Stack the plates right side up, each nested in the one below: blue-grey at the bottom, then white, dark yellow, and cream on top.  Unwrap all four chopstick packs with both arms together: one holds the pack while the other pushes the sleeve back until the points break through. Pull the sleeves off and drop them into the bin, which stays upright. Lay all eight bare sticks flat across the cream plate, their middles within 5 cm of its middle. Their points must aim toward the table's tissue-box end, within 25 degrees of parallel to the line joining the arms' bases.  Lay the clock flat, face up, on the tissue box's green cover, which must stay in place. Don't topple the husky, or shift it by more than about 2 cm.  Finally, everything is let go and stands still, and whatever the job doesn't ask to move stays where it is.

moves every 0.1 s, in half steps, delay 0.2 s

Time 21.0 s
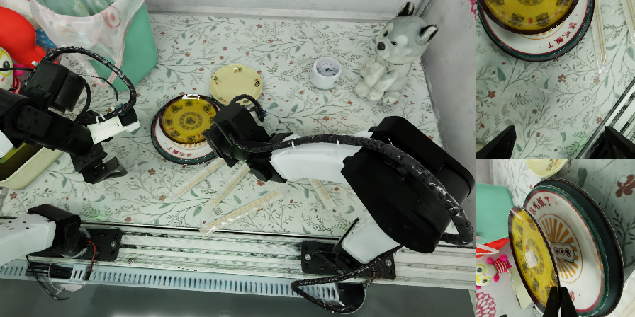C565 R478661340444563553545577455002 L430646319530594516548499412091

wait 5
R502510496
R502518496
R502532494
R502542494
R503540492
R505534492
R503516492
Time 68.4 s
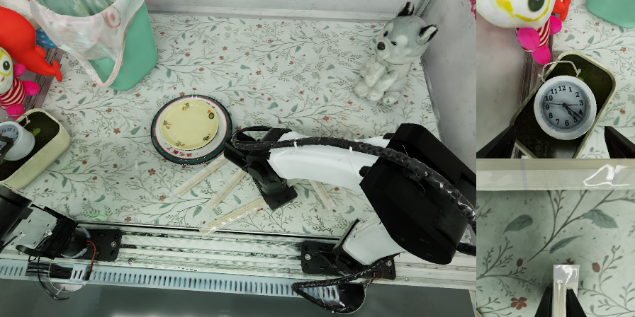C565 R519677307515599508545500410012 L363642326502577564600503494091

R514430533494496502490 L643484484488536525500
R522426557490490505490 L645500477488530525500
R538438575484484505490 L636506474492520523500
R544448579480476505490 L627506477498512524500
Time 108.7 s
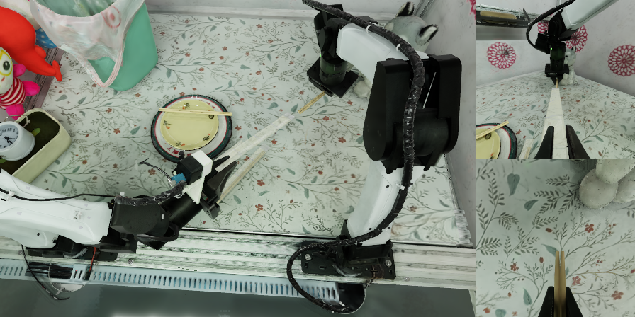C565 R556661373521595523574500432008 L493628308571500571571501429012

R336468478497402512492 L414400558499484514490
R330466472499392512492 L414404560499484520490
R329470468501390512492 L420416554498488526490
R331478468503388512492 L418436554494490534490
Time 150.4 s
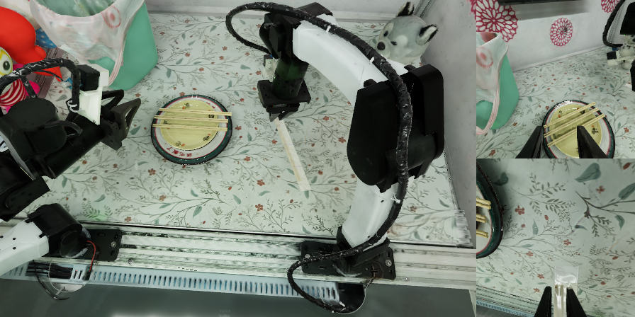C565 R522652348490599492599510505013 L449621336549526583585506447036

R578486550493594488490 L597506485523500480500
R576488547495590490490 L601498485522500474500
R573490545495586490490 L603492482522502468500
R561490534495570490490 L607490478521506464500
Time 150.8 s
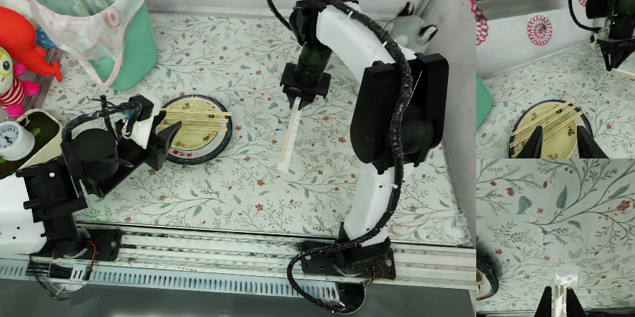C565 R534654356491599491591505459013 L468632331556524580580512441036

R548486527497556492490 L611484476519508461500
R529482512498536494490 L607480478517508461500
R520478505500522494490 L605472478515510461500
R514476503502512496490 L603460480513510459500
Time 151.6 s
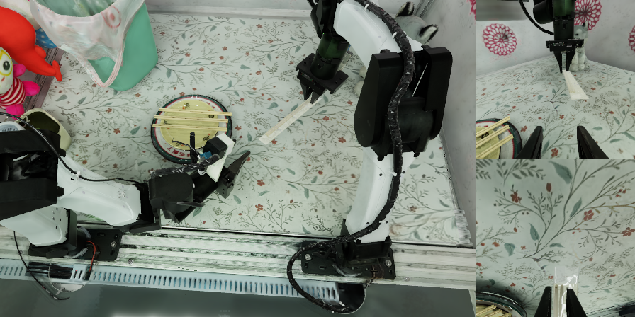C565 R542655361491599491573500432013 L501643321569509572572505430036

R508486499 L514474503505498488500
R506490498 L506482504503498492500
R504492500 L504486502504498494500
R502494500 L504486502504500496500
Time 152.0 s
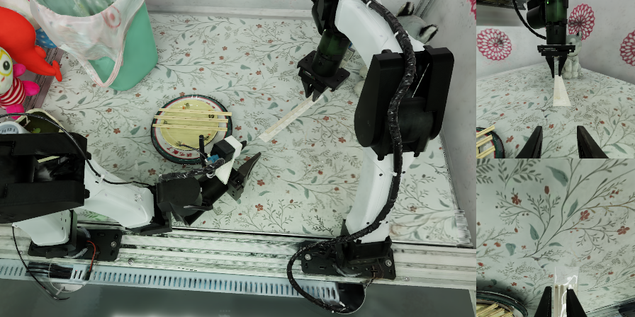C565 R542653361492599491572499431013 L504641321570504571571501430036

R500494502 L504488502
R500494502 L504492502
R500494502 L504494502
R500494502
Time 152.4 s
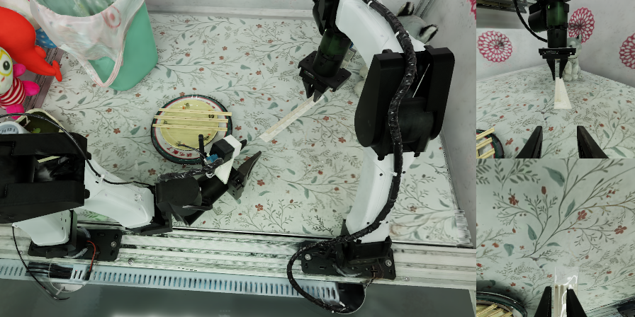C565 R543653361492599490572499430013 L504640321570502571571501430036

R498494502
R498494502
R498496502
R498496502
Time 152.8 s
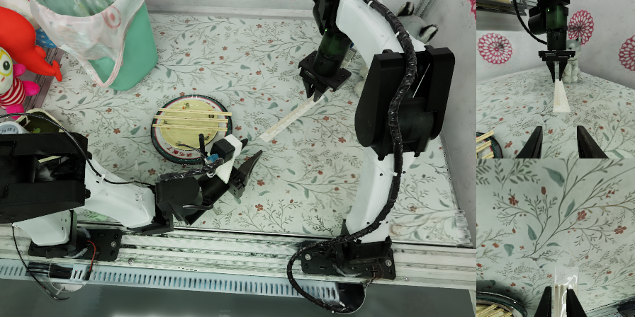C565 R543653361492599490572499430013 L505639321570501571571501430036

hold
hold
hold
L509502507
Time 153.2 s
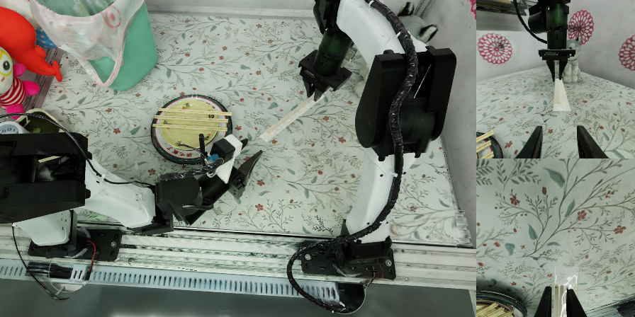C565 R543653361492599491572499430013 L505639321570501571571501430036

L515504517
L533506536
L544508557
L548510559
L546512551
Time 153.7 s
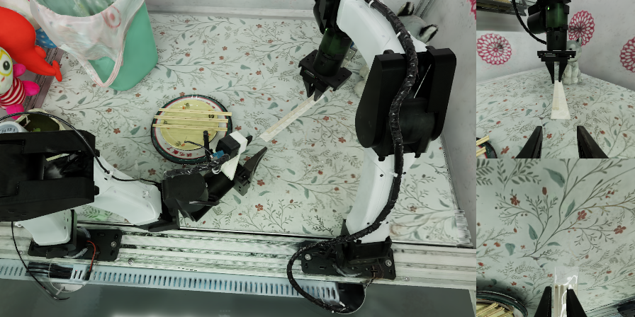C565 R543653361492599491572499430013 L509639326569500572572500431036

L532514530498504506500
L521514517498504506500
L508514505498504506500
L504514504498502506500
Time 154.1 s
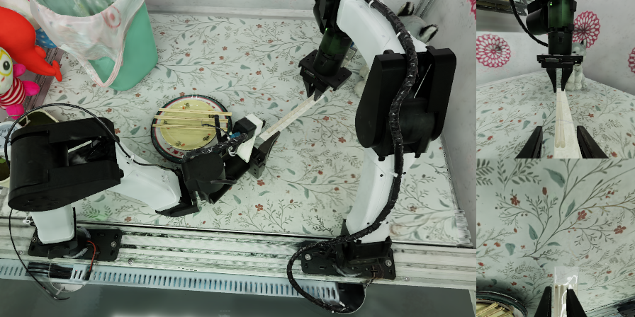C565 R543653361492599491572499430013 L515639332569499573573500431036

L500512504
L500510504
L500510504498500504464
L500510504498500504464
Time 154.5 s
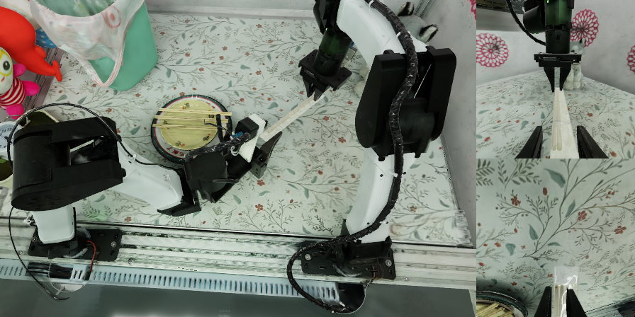C565 R543653361492599491572500430013 L515640332569500572572500431036

L500508504498502502486
L500506502498502502488
L500506500500502502488
L500504498500502502488
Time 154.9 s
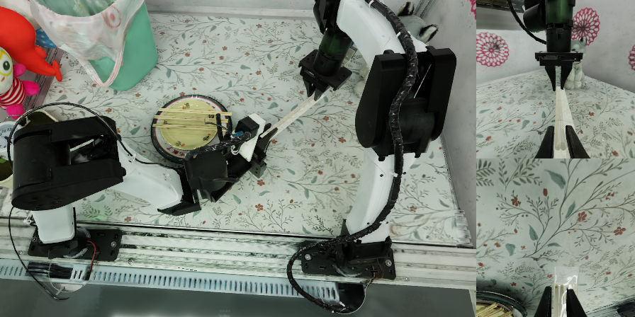C565 R543653361493599492572499431013 L515640333569501572572501431012

R493498492 L500504498
R489496487 L500504498
R478492474 L500504498
R465486458 L500504498
R452484445 L500504498
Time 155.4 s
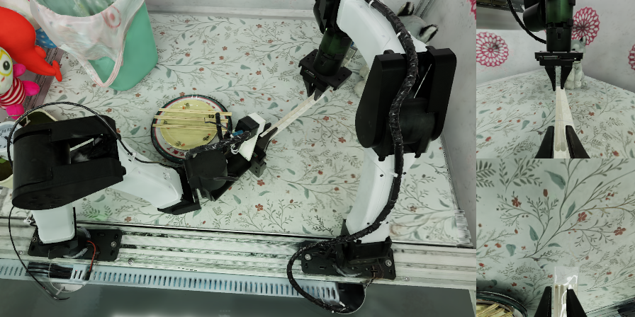C565 R543652361493599492572500430013 L515640333570501572572501430012

R444482440 L500504498
R433482429492500507490 L500506500
R426482421491500509490 L500508500
R430482423490500507490 L500508498
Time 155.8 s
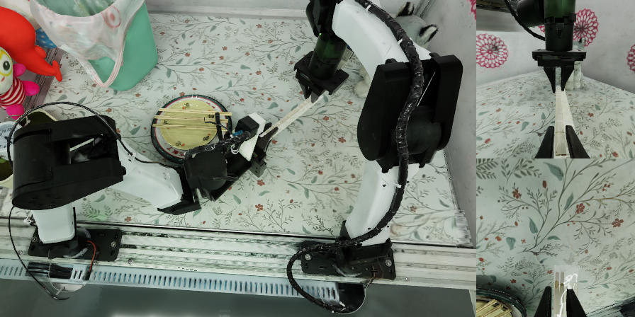C565 R538649356496600496572500430013 L515640333570500572572501430012

R437484428490500507490 L500508498
R445486438490500507490 L500508498
R450488441490500507490 L500508498
R460492453490500507490 L502508498
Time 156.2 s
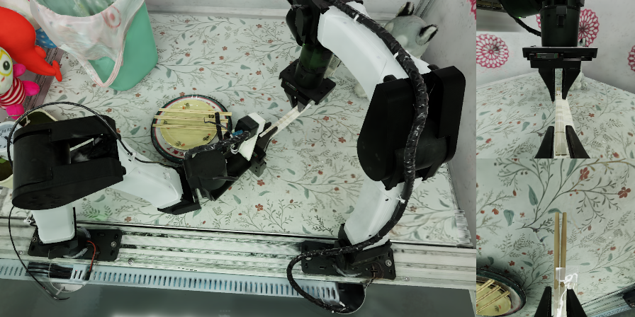C565 R530646348496600495572500431013 L515640333569500572572501431012

R469494462492502507490 L502510498
R478498470492502507490 L502508498
R482498475492502507490 L500508498
R484498477494500506490 L500508498
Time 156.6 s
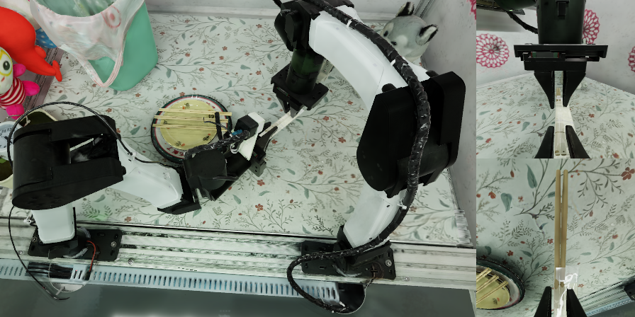C565 R527645345496600494572499431013 L515640333569500572572500431012

R486498479494500506490 L500508500
R486498479494500506490 L500508500
R487498483494500506490 L500506500
R491498489496500504517 L500506500
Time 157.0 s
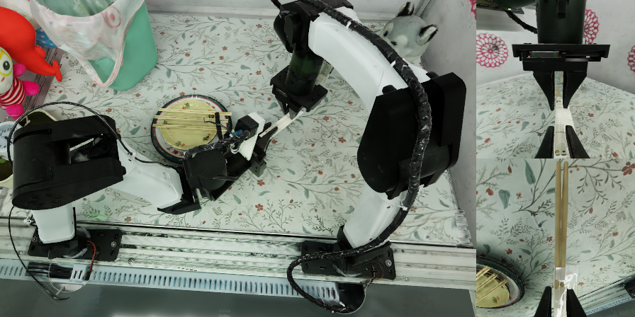C565 R526646343495600493571499430013 L515640333570500572572500430012

R495498492498500502517 L498504500
R498498496500500500515
R508506501 L496478502503496492490
R514512503497500492500 L498460504505496484490
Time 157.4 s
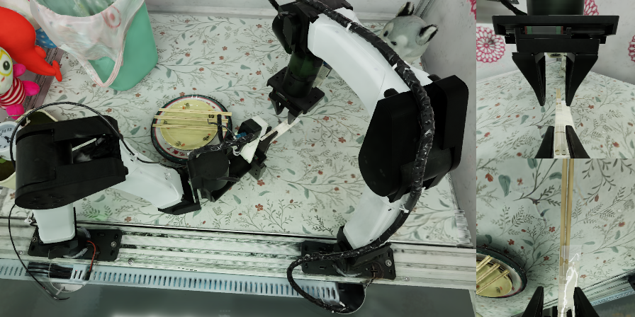C565 R522644341489599492571503430029 L516646333571508570570504429013

R514512505497500492500 L498458504505496484490
R514512505497500492500 L498460504505496484490
R512512505500498494500 L498466504503496486490
R517516513503498490500 L498472504503496490490
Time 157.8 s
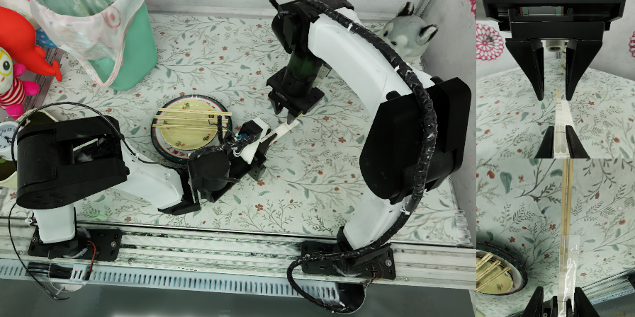C565 R523644341490599492571502430029 L516645333571506570570503429013

R519518519509498487500 L498480502502498494490
R533528538520498478500 L500484502
R546536555532498472500 L500488500
R558540574543498463500 L502490500
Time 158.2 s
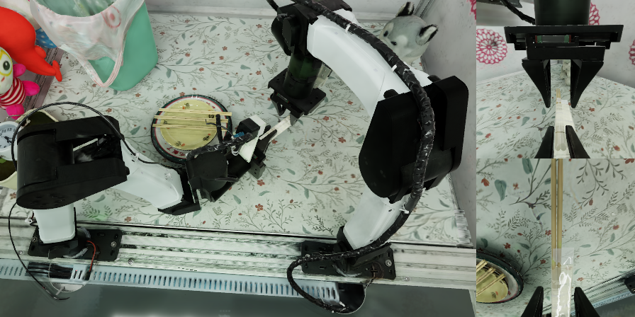C565 R526646342496600494572498430029 L515643333570503572572502430013

R563536588553498460500 L502492500
R554520580550498466500
R541504571544498473500
R524484556535498485500
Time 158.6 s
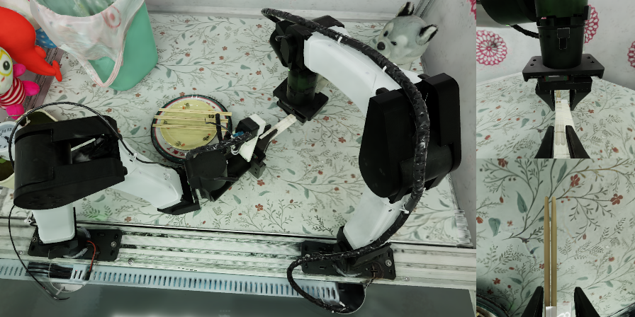C565 R534656348515599507572494430029 L515641333570502571571501430013

R511478543527498492500 L502504500
R504476530520498497500 L502506500
R504478522516498499500 L502506500
R501480518512498501500 L502506500
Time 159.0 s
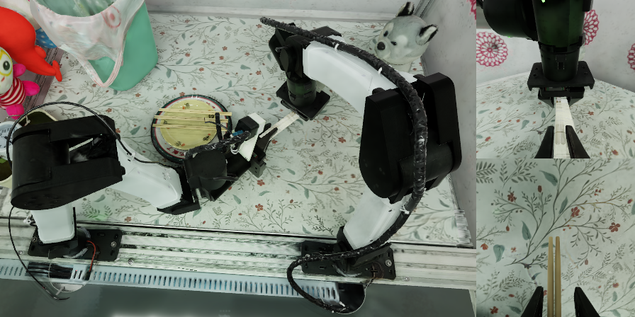C565 R537657353522596517571496430029 L515640333570501571571501430013

R501480516512498501500 L500506500
R501484512510498501500 L500504500
R501490508506500502500 L500504500
R500496504 L500504498
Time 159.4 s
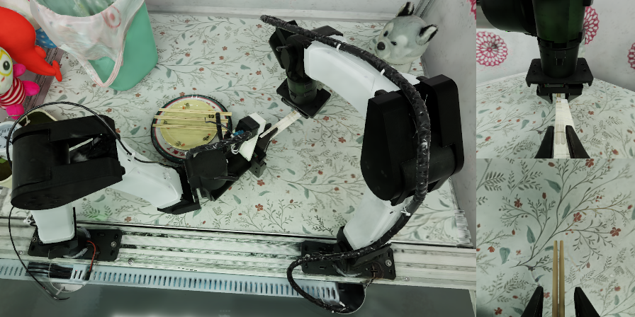C565 R537655355522595521572499431029 L515641333570502571571501430013

hold
R502502500500500500470
R500502500500500500470
R500502500500500500489
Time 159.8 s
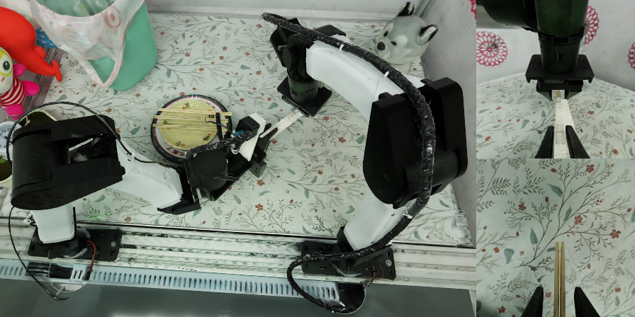C565 R538654355521595522572500431011 L515641333570502571571501430013

R500502500498500500492
R500502500498500500492
R500502500498500500492
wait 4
R502504506 L493500492
R509506511 L487496487
R520510525 L472490472
R529514534 L457484461
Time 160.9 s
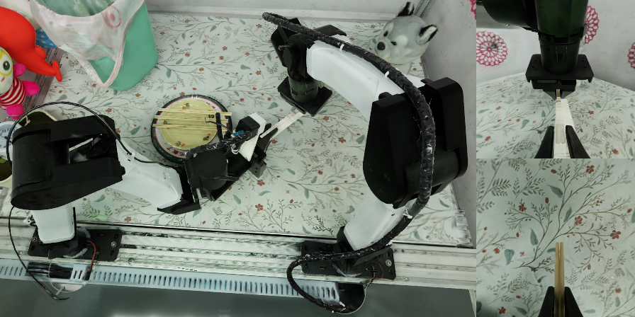C565 R538654356521595522572500430008 L515641333570502571571501430013

R533516544 L446476452
R529516546 L442472450
R528516548 L440470448
R528518550 L438472448
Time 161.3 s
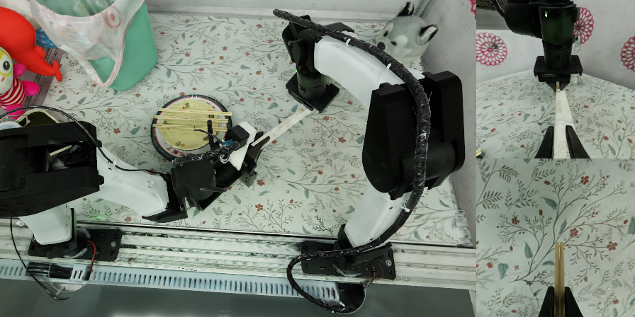C565 R545657360523595520571498429008 L509638325571502570570502429013

R530518554504496502492 L440474450
R534518558506496502492 L442478452
R536516560508498499492 L445478454
R536516560508498499492 L442480452
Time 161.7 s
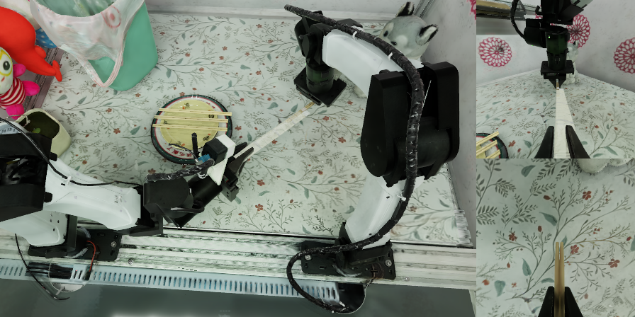C565 R550660365521596518571498430008 L500633316571501570570501429013

R526510552508498499492 L451486461
R517508543508496499492 L460494471500494504490
R500502526504494500492 L471504492498492506490
R487500515502490500492 L478512504499492508490
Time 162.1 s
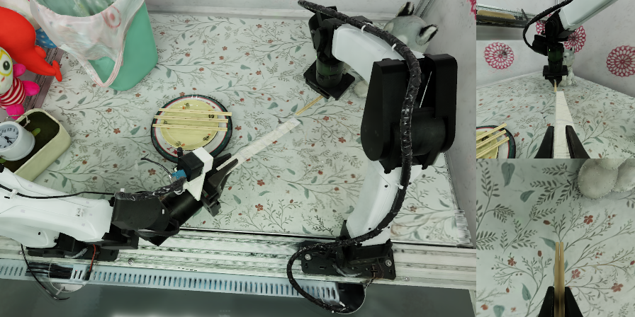C565 R556662372522596520571499430008 L493627308572498570570499428013

R450490500502470504492 L467484518501492510490
R417484486500450506492 L454458527501490510490
R371474469501424510492 L431422543501488512490
R339460458501404514492 L418406556499484516490
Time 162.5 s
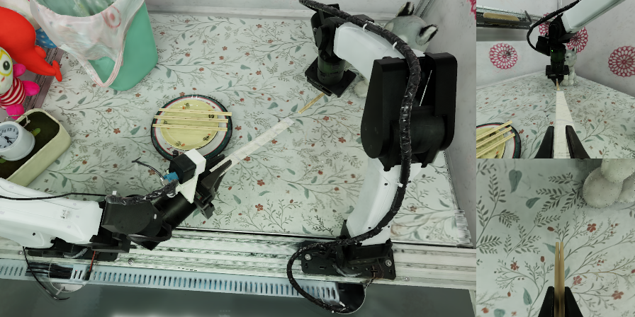C565 R553662373520596522577498436008 L489623308570499572572499430013

R328454456505394518492 L418410560500484524490
R328458454505390518492 L426424556498488530490
R334470452505392516492 L424444556495490536490
R338476452507394516492 L420448558491490539490
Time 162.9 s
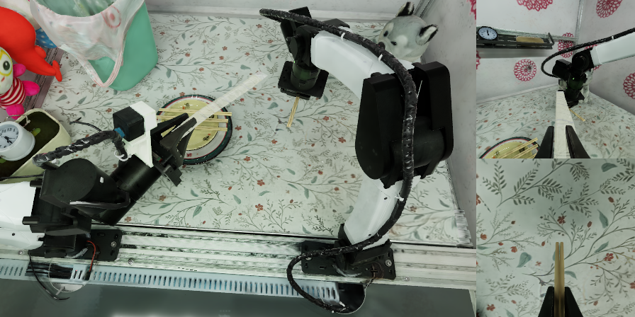C565 R530657366503596528598503481008 L473600319560494579579495439013

R336478450509392517492 L416446558488492535490
R332476448513390519492 L414444556488492531490
R326476446518388521492 L414454556486494529490
R322476447520386523492 L412456557484496527490
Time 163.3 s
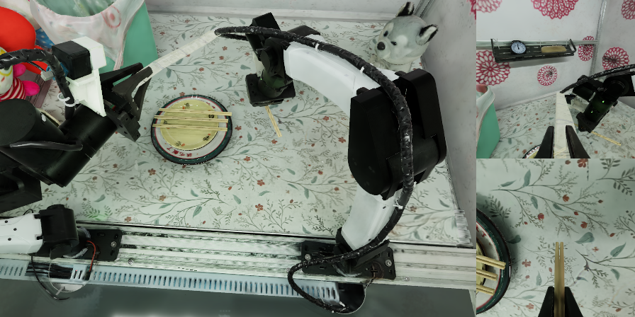C565 R506655359484595525594507533008 L457584331550500587587501450013

R320480451522386524492 L408462559482498523490
R318488455522386524492 L412466561481500519490
R328498454522392524492 L414478562479502514490
R340500451520398525492 L418484562481506509490
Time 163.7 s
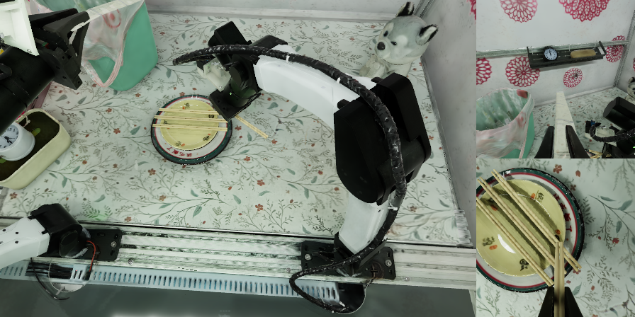C565 R481653352465592519562507578008 L435572343536506593593505464013

R367498458518416525492 L415492566482506503490
R387494464516430523492 L411494569484504501490
R420502472511450519492 L418498564488504497490
R438508476507464516492 L424498560494504496490
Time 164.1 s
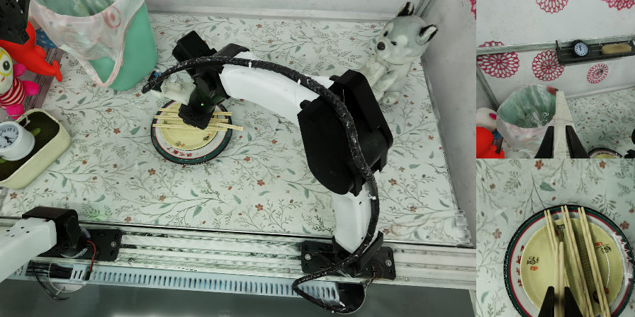C565 R462655347453588509523502597008 L415569357525517595596504474013

R457514481501476514492 L444506552494504496490
R465516485499484512492 L457498543500502498490
R471512484497488510492 L484494559494500502490
R475508482497490508492 L498496576484496505490
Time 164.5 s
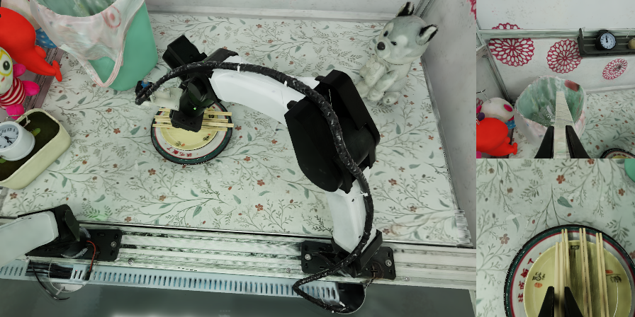C565 R458657346449586507512499599008 L402574368522525594597498478013

R478508480495492508492 L511502599471492508490
R480508479494492506492 L522518609459486511490
R480510479494494506492 L522532605453482511490
R480510477492494507492 L515544595449480512490
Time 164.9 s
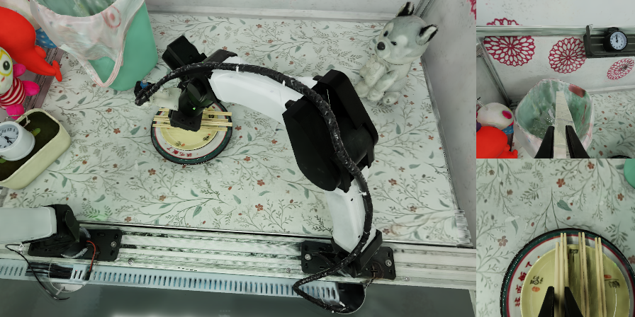C565 R457657347448585508511498599008 L404572384521534592598498478013

R484510479494494504492 L505546566455480509490
R489508485494496504492 L497546542460482507490
R494504494 L493542511470486504490
R498500500 L492528495480490501490
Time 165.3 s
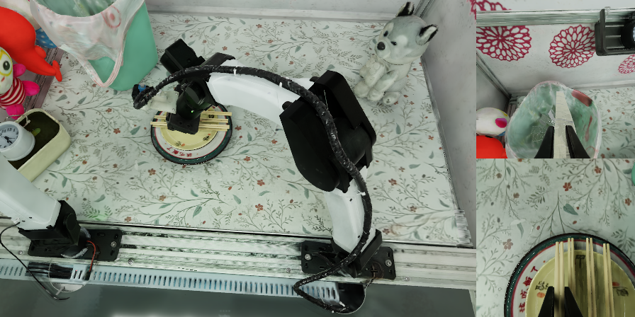C565 R455658344446584504507500600008 L408575400514551585599500484013

L493522488486494501490
L496512494492496501490
L498506498
L498506502
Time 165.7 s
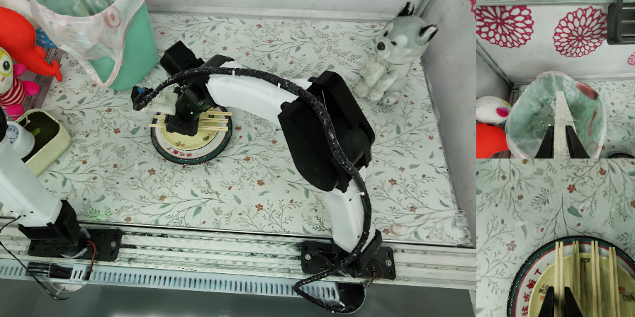C565 R454658344445584503507501600008 L408578399511557581599500487013

L500506502
L500506504
L502504502
hold
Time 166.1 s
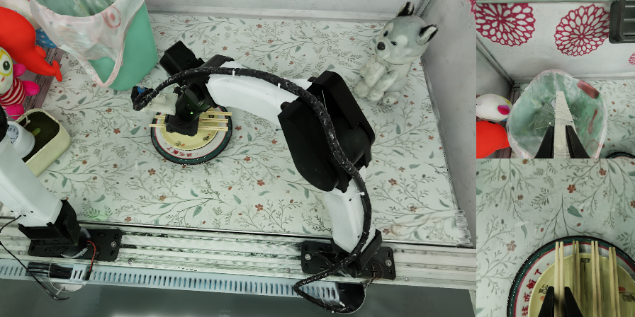C565 R454658344445584503507501600008 L407578399510558580599500488013

hold
hold
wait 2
R500504500 L500498500500500500524
R500510502 L500498500500500500524
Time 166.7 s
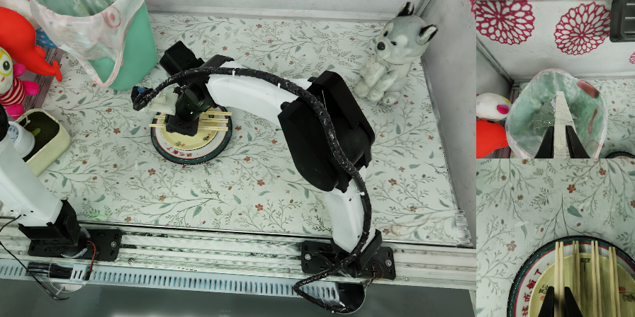C565 R454658344445584503507501600008 L407579399510559580599500488013

R502524502 L500500500500500500519
R502540502
R504552500 L500504500
R502552500 L500504500
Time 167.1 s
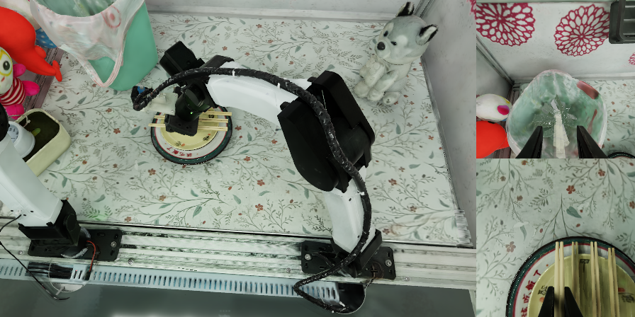C565 R454659344445583503507501600008 L407578399510558581599500488035

R500536502 L499498486
R498520504 L498492470
R498510504 L502496442502502500500
R500508502 L508496413508504499500
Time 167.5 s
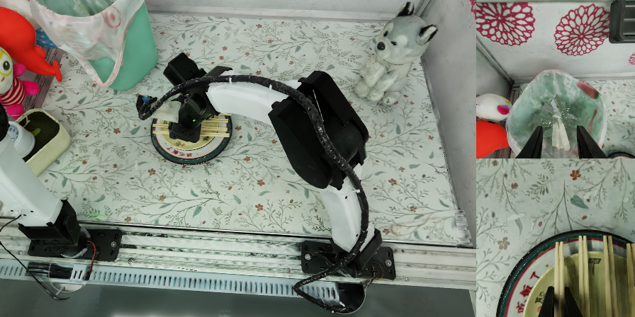C565 R454666343446584502507502600008 L407578399510559580599500488035

R502510500 L517502397518508499500
R502510498 L527498400534510498500
R504510498 L534508409540514495500
R504508498 L538518421542516493500
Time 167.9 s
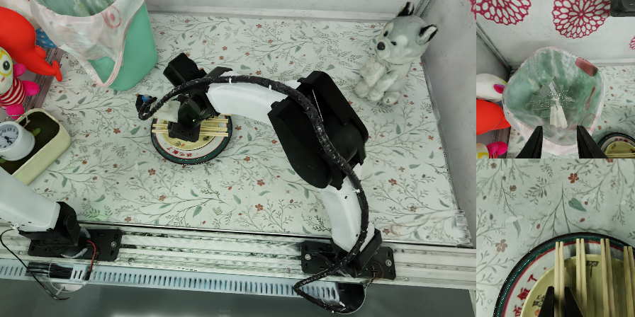C565 R454666344445583503507501600008 L409587383511562578599499487035

R502506500500500498514 L537516433542516493515
R500502500500500498509 L538516437542516493515
R500500502502500500507 L539516433542516493521
L539520427540516493514
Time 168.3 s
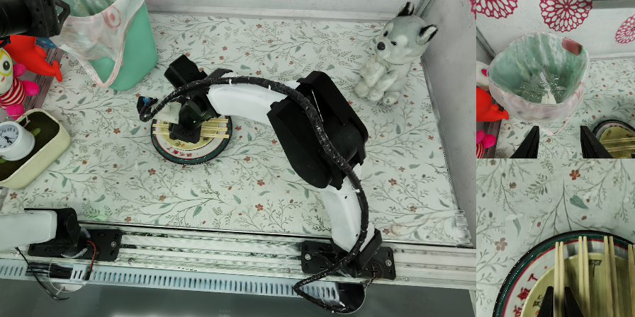C565 R454667343445584503507501600018 L414597368517552584598499480050

R500490502 L537520425538516493513
R500482502504500502500 L535520429535516491507
R500456502507500508500 L530516442531514492500
R498432502511500511500 L526514450527512492500
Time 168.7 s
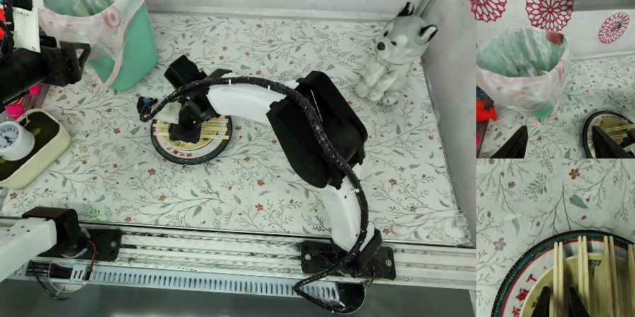C565 R454667344445584503507501600017 L419606354525540588596500473069

R498412502515500515500 L520504466522508494500
R494394502517500517500 L514498477518506495500
R496406504515500515500 L507490489514502497500
R498426502513500511500 L504492496510502497500
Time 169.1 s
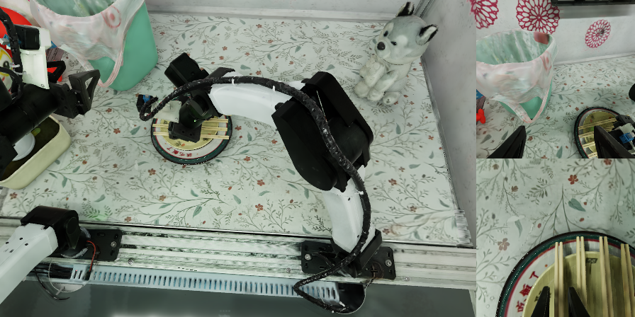C565 R454661344443582506507498600017 L423609346531530590595500468070

R524450496506506506500 L502492498508500497500
R545458491502514500500 L500492500508500497500
R583456484498524494500 L500492500506500500500
R605450486497534492500 L500494500506500500500
